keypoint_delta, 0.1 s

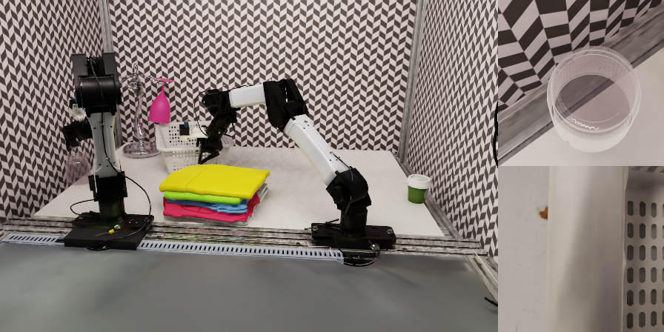R -166 469 1378, -51 84 19, -21 -34 92, 48. L -511 395 1269, -51 73 45, 67 1 75, 88. Camera 541, 0 34 94, 100 0 0

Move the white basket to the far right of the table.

R494499501490484547509512467 L500500500503500503497500497
